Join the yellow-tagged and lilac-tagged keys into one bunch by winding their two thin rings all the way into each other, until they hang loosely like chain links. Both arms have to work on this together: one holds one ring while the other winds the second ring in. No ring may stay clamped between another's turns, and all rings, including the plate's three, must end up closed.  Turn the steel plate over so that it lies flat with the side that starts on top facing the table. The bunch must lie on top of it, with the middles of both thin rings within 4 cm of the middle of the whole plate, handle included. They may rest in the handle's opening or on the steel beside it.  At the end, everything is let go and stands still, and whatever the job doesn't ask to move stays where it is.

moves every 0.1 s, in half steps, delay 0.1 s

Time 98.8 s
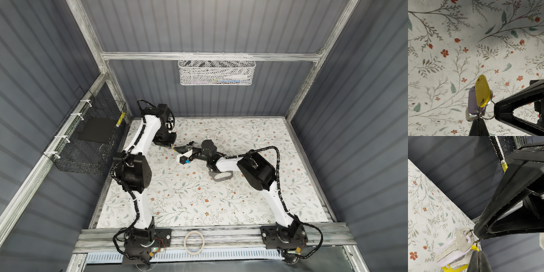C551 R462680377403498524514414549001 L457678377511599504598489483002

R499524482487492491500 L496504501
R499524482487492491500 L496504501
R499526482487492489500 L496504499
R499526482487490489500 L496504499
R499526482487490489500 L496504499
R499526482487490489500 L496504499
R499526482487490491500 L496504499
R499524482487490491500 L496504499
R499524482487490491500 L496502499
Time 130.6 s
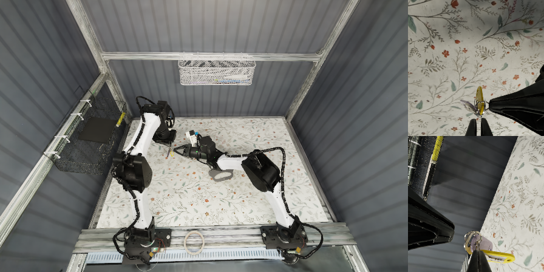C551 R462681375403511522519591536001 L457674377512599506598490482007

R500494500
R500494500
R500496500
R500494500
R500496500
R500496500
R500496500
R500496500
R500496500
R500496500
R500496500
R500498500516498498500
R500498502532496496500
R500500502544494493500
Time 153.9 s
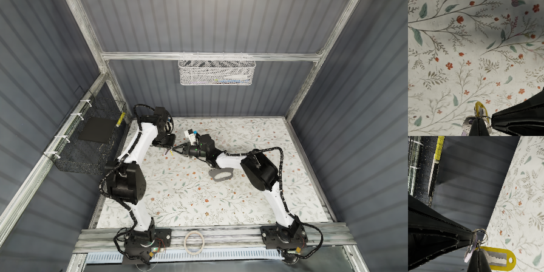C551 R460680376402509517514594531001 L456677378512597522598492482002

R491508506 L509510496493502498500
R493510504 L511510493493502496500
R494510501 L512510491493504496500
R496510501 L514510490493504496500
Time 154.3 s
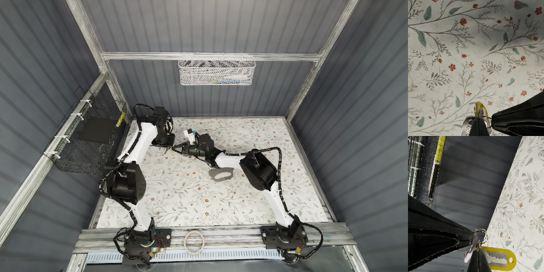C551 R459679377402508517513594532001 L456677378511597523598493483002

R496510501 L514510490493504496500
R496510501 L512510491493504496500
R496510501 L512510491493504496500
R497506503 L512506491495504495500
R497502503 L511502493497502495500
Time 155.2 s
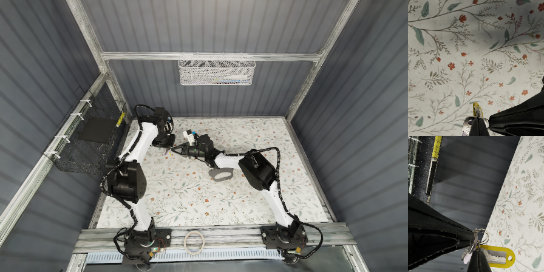C551 R458681376402509515513594532001 L456679378511597521598493483002

R502496508 L509498494
R502496508 L507498494
R502496508 L503498495
R502496508 L501498496
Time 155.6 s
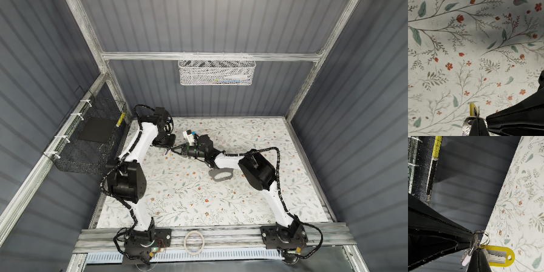C551 R458681376402509515513594532001 L456679378512597521598491483002

R502496508 L501498496
R502498508 L501498496
R502496508 L501498496
R501498506 L501498496
R501498506
R501498506
R503502505
R503506505
R505510503
R505514505
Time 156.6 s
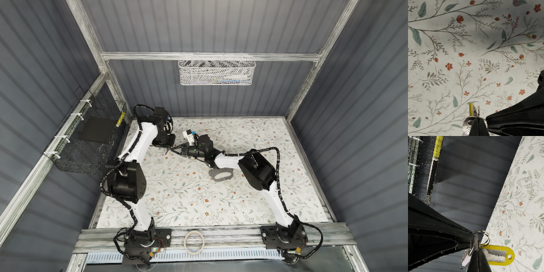C551 R458681376401508515513594533001 L456678378513597521598491483002

R507514504
R507516502
R507516502
R507516502
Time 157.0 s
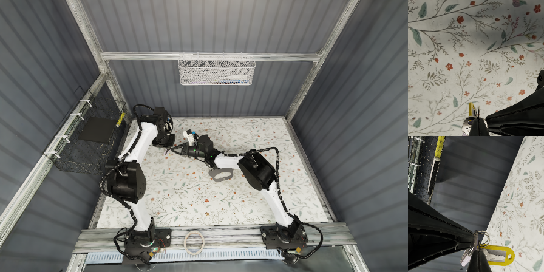C551 R458681376401507515512593534001 L456678378513597521598491483002

R507516502
R507516502
R507516502
R507516502
R507516502
R505516503
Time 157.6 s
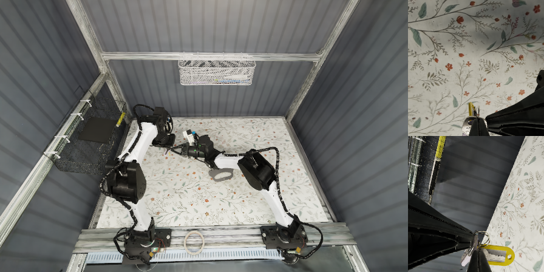C551 R458681376401506516511593534001 L456678378513597521598491483002

R504514501
R502514501
R502514501
R502514501
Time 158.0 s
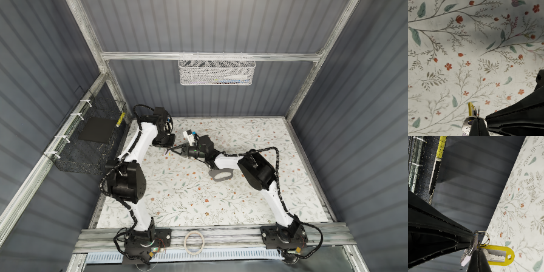C551 R458681376401506516511593535001 L456678378513597521598490483002

R502514500
R500514500
R500512500
R501512498 L497500505
R501512498 L498500507
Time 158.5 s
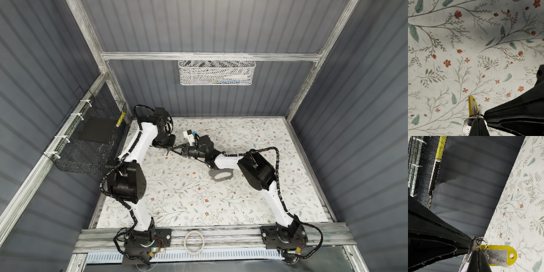C551 R458681376402506516511593535001 L457678377513597519598490483002

R500512498 L496500507
R499512496 L498500507
R500512498 L498500507
R501510498 L498500507
R501510498 L498500507
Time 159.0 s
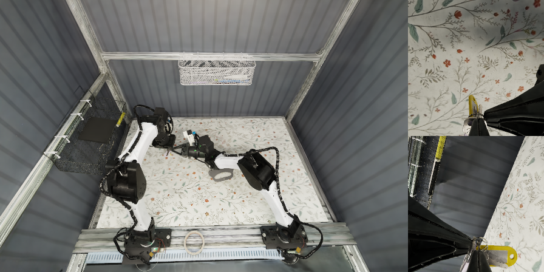C551 R459681376402506516512593534001 L457678377513597519598490483002

R500508498 L498500507
R500506498 L498500507
R500504498 L498500507
L497500505
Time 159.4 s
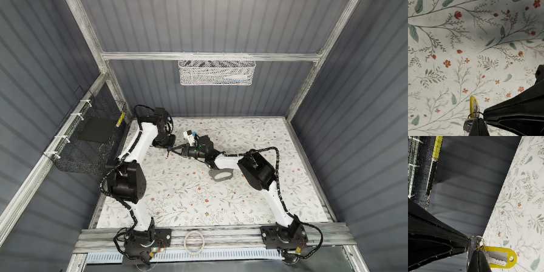C551 R459682376402507516513593533001 L457678377513597519598490483002

L497500503
hold
hold
hold
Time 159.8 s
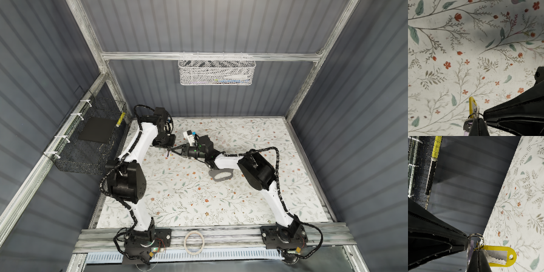C551 R459682376402508516513594533001 L457678378513597520598490483002

L498500500500500502509
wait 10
L500494498500500500514
L500490498500500500507
L499484496
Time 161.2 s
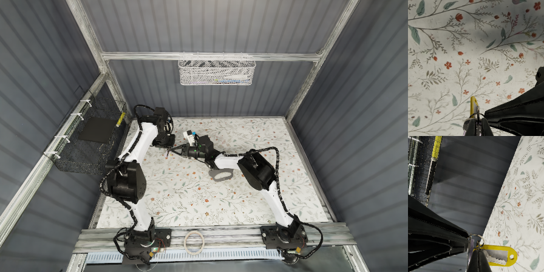C551 R459682376402508516513594533001 L457678378513597520598491483007

L497478495
L497472495
L497466495
R514500499 L499470496
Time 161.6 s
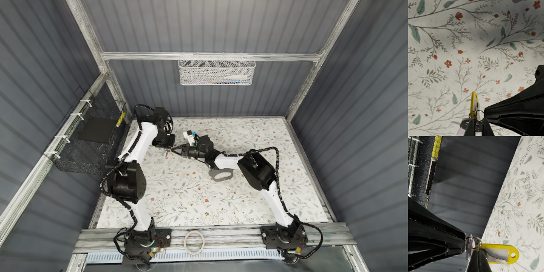C551 R459682376402508516513594533001 L456677377513597520598491483009

R528500495 L499478494
R545496491502502500500 L500482494
R556476494508502500500 L501484496
R571446495524508496500 L501484498
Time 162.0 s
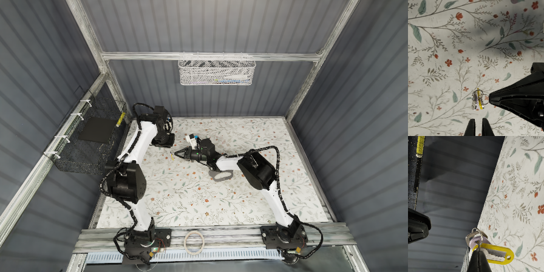C551 R463691375402514517518594528001 L456676377513597520598491483009

R579422493539512492500 L500484498
R586420491546516486500 L500484500
R587434495547518480500 L500488500
R566456502537516482500 L500492498
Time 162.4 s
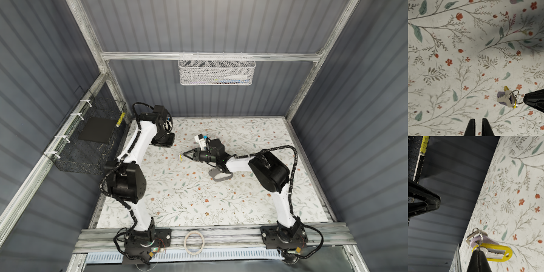C551 R476686372404518523526589538001 L456675377513597520598491483009

R569476505533516477500 L500498498
R577484501530516472500
R567486497524512473500
R574474500528512472500 L528506495498496499506
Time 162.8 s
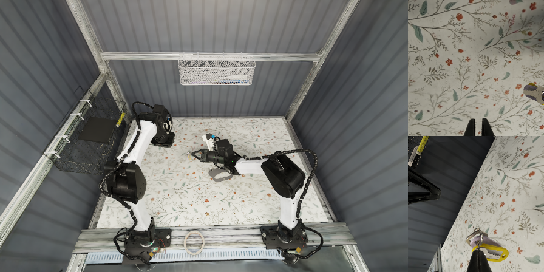C551 R487684371409526532539579547001 L456674377513597520598491483009

R578474499530512472500 L554514493495492497506
R573484494524510473500 L556516492495490497500
R577486495523510469500 L562524493493488498500
R581486494525508467500 L561532495491482498500
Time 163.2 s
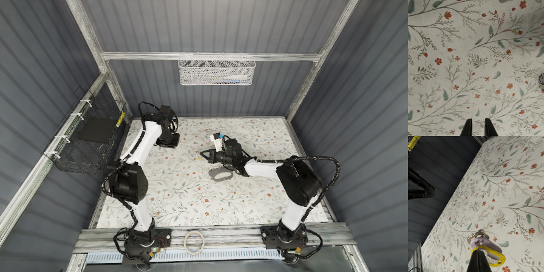C551 R498682371414533540551567554001 L464674375514597519598490483014

R574490492521508470500 L551534497492482500500
R581490492521506468500 L554540501492480500505
R584492491520504464500 L562544501490480501505
R578496491516504467500 L554542503492480500500
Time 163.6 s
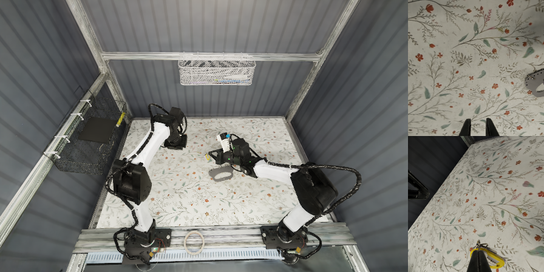C551 R509681370421540547562553558001 L473676373514598517599488488017

R583494487516502465500 L558542502492480500500
R587498484515500461500 L559536506494478501500
R580500484512500464500 L555532507496480501500
R584500483511498462500 L562534507496480501505
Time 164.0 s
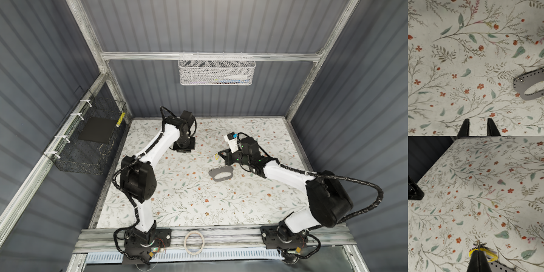C551 R520680370428547551569540560001 L481680371513598514599488494018

R588502480509496461500 L561534505494478501505
R585506479507496461500 L557534506497480503500
R587504476507494461500 L559534504495480503500
R588502474504490460500 L558536502495480503500
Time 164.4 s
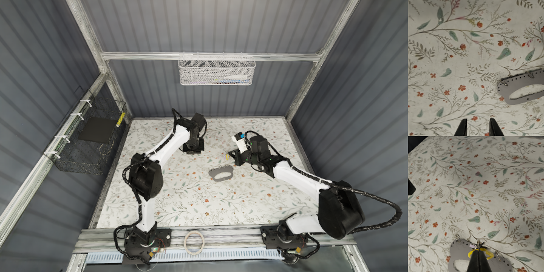C551 R535680369439557555576522562001 L493683370512598513599488501022

R583500477503490464500 L554534503495480503500
R585494479503490464500 L555538498493480504500
R583486479505486464500 L557540496493480506500
R577480479506486466500 L553538497493480506500
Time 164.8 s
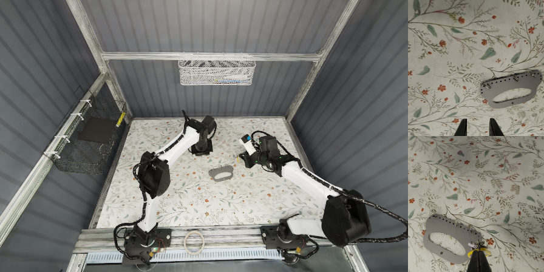C551 R549682367449567554577508563001 L503686370512598512599487507022

R579480478504482466500 L554542495493480506500
R580482476499480465500 L556542494494478508500
R575484477498480469500 L550540494494480508500
R574486473497478472500 L555544490492480508500
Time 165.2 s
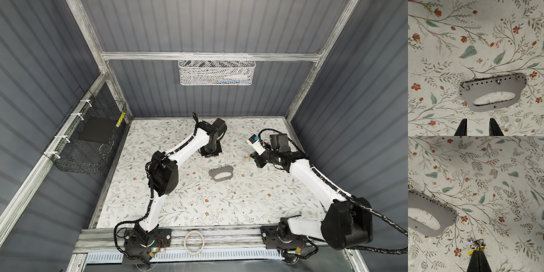C551 R563680366459574552574494567001 L514688370512598513598486514022

R568490468493476473500 L555548488492478510500
R552490470493480479500 L539544492492480510500
R541490473494478483500 L529550491492484510500
R535494475493480487500 L515552492492486510500
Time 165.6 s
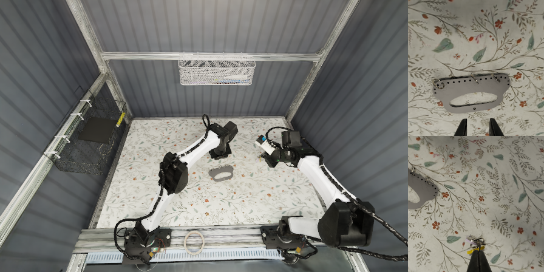C551 R575679365466580549568485571001 L524692368511599512597487520022

R535494477491482490500 L515550494494488510500
R522492480492486494500 L508546498496490509500
R514490482495486497500 L500544500496492509500
R510490481495486497500 L498544500498494509500
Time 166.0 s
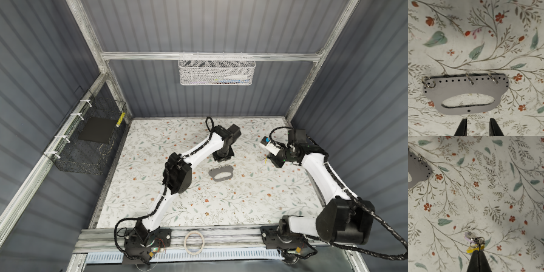C551 R582680363470584545563482575001 L527695367510599511596488524022

R510490483496488499500 L498546500498494507500
R509488487496490499500 L496552499496496509500
R507488488496490499500 L495552497496496509500
R507488488496492501500 L498550499498496507500
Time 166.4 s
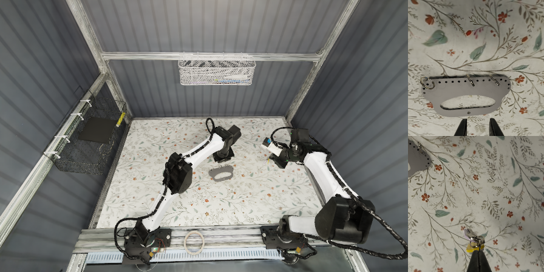C551 R585680363471585543559480578001 L527697367509599511596489525022

R509490485496492501500 L497554497496498507500
R503490487496494501500 L496548499498498507500
R497490488497494503500 L498538500498498507500
R491488490497496505500 L498534499498498507500
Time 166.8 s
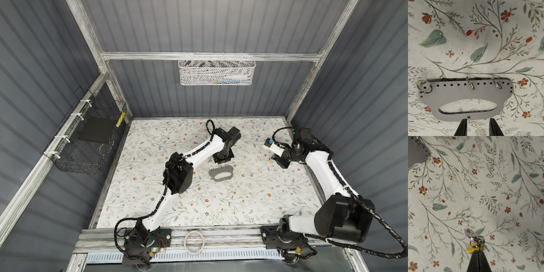C551 R587680362472586542557480580001 L527699367509599510596489526022

R491488490497496505500 L496532499498498507500
R492488492497498505500 L496532499498498507500
R492488492497498505500 L495532497498498507500
R492490492497498505500 L495532497498498507500
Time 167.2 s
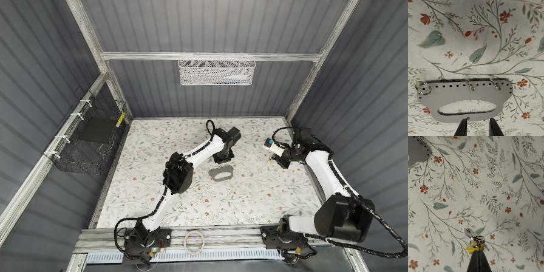C551 R587679362472587541556480580001 L527700368509599511596489526022

R494496493 L495526495496498507500
R495498495 L498516499
hold
L501492504
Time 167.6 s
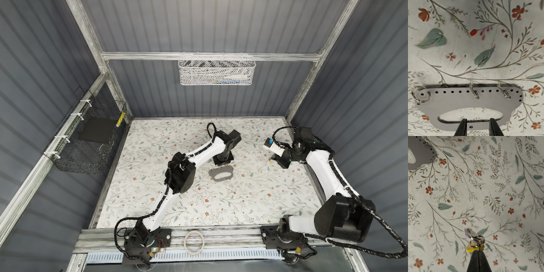C551 R586678361470587540556482581001 L527705367505599509596493527022

L501486504
L503486503
L500488502
L500492500
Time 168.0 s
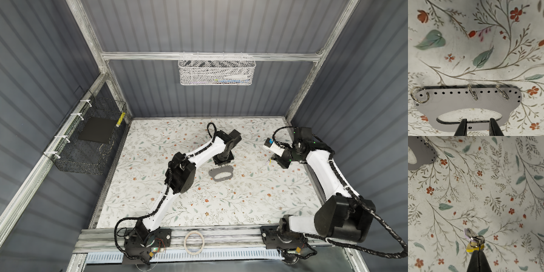C551 R586678361470587540556482581001 L527705367505599509596492527022

L497496497
L498496499
hold
hold
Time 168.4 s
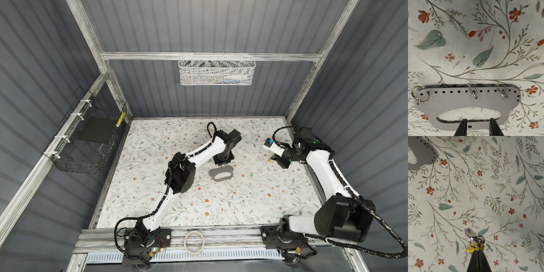C551 R586678361470587540556482581001 L527704367505599509596492527022

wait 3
L499512502497502497500
L497524505495504495500
L498534507490506494500
L497540505488506495500
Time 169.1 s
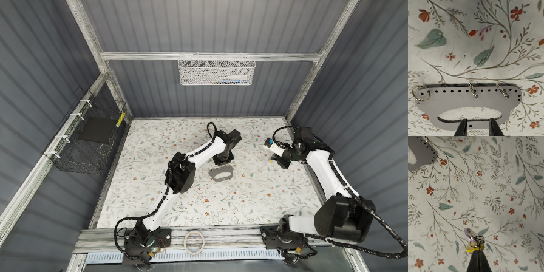C551 R586678361470587540556482581001 L527704367506599509596492526022

L496540507488506495500
L497546505489506497500
L498546500489506499500
L500546498489506499500
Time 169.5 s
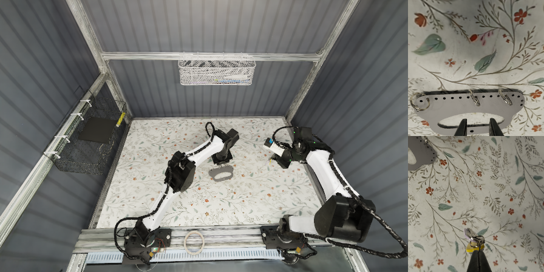C551 R586678361470587540556482581001 L526707368507600506596491526022

L500540498491506498500
L500540500493504498500
L498542500493504498500
L498542499494504500500
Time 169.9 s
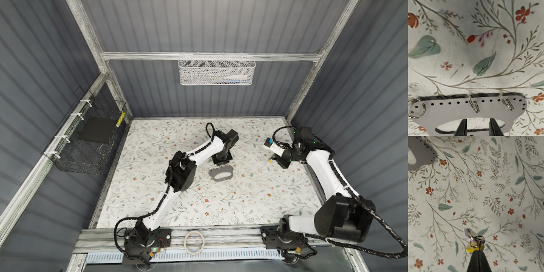C551 R586678361470586540556482581001 L527709369508600505596491525022

L498538499494504500493
L497534497494502500493
L497534497494502500492
L495532495492502500500
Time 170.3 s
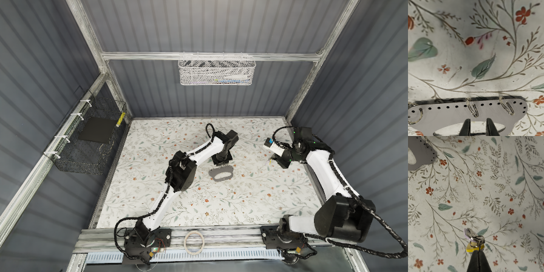C551 R586678361470586540556482581001 L527710369509600505597490524016

L495530497492502500500
L495526497494502501500
L497518497
L499506496
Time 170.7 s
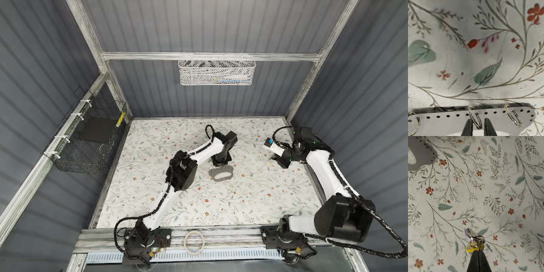C551 R586678361470586540556482581001 L526713369508600502597491524013

L502498500500502498495
L502498500500500500495
L502498500500500500493
L500496500500500500495
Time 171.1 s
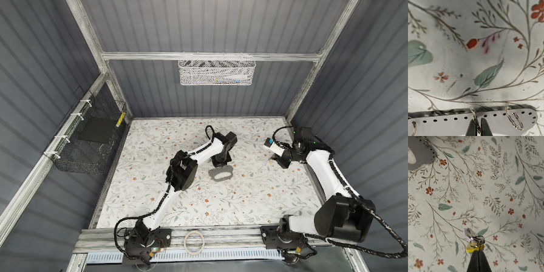C551 R586678361470586540556482581001 L526714369509600502597491524006

hold
hold
hold
hold
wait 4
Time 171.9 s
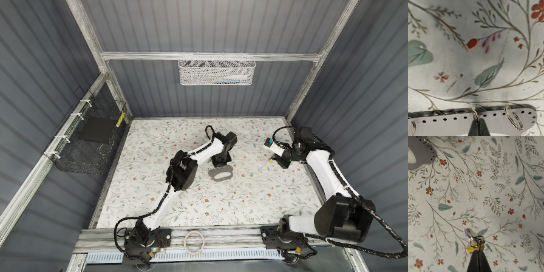C551 R586678361470586540556482581001 L526714368509600502597491524003

hold
hold
hold
L501480498
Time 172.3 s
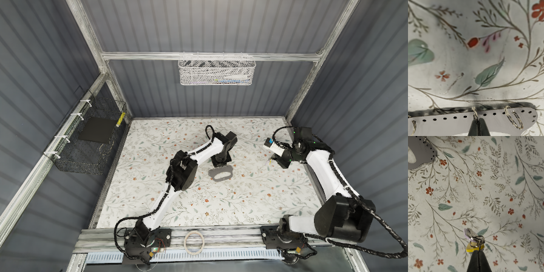C551 R586678361470586540556482581001 L526714368509600501597491524003

L503460495
L505444486
L505436480
L504440466
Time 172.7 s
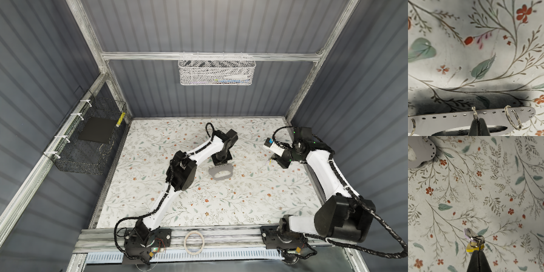C551 R586678361470586540556482581001 L527710369509600502597490524003

L506434457
L512430448
L515422445
L515422445507496496498
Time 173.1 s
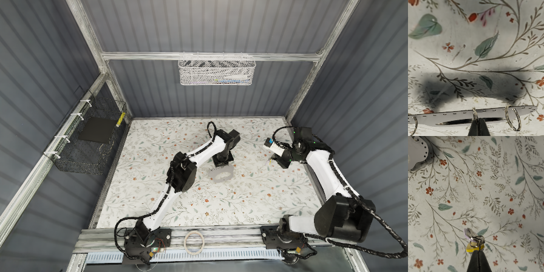C551 R586678361470586540556482581000 L527705363507600499597494523003

L512434441505496497498
L509452436504494499498
L506466435502494500498
L507478436502494500498
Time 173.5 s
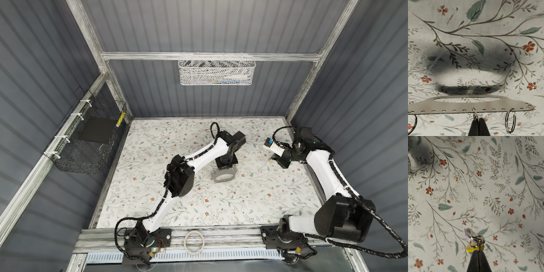C551 R586678361470586540556482581000 L530697356509600501597491522003

L512482439506494499498
L517486444507494496498
L517492446509494496498
L516500450509494494498
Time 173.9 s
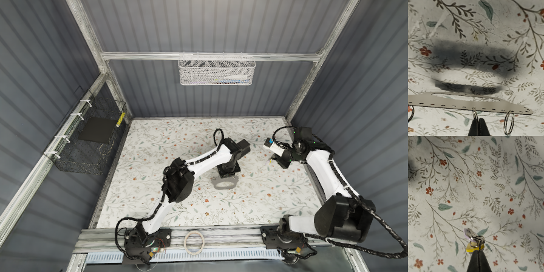C551 R586678361470586540556482581000 L532698344506600498598495522003

L515508455509492494498
L517514463509492494498
L518520467509492494498
L518524473510494491498
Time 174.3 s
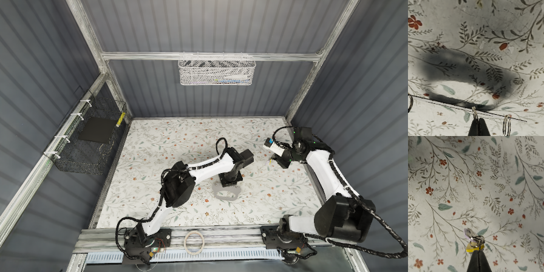C551 R586678361470587540556482581000 L533703335505600498597496522003

L514522480510494491498
L512508491510494491498
L514502499510494491498
L512500499510496491498
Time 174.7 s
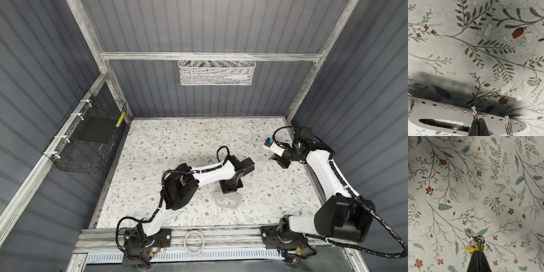C551 R586678361470587540556482581000 L534710331505600498597495523003

L507504496509496494498
L503504497507496496498
L506502499507496494498
L504502499507496496498
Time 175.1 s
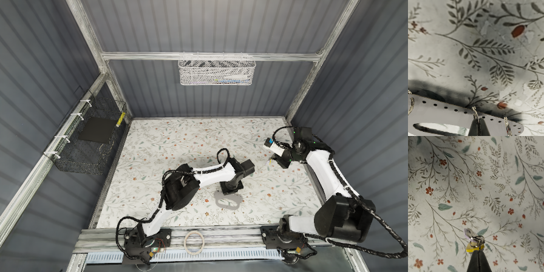C551 R586678361470587540556482581000 L535712330507600499597494523003

L501506498507498496498
L501508498507498496498
L500508498506498499498
L502500500506498499498
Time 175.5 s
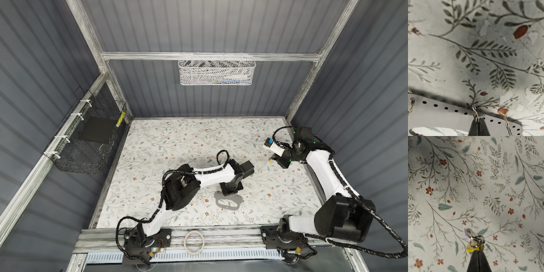C551 R586678361470587540556482581000 L536714330508600499597493523003

L500500498506498499498
L498500499506498499498
hold
L495500497
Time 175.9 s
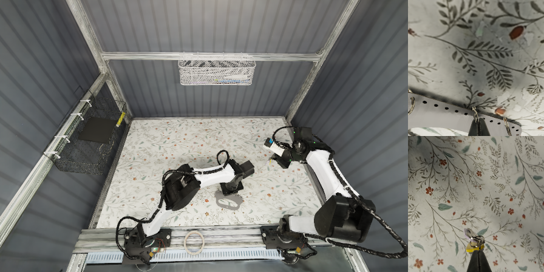C551 R586678361470587540556482581000 L536714330509600500597491523003

L495500497
L495500497
L497500497
L495500497
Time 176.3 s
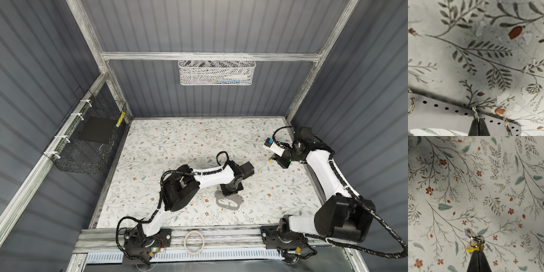C551 R586678361470587540556482581000 L536714330509600503597490523003

L497500497
L497500497
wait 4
L495488505497500503498
L495474512
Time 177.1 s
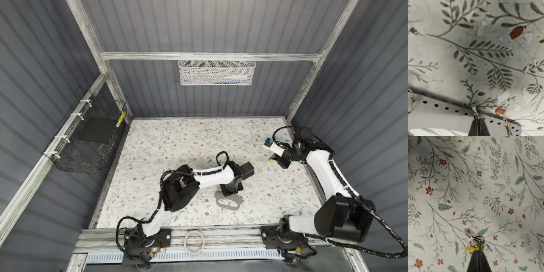C551 R586678361470587540556482581000 L536714330509600503597490524003

L493460522
L502448531
L501442543
L496440550
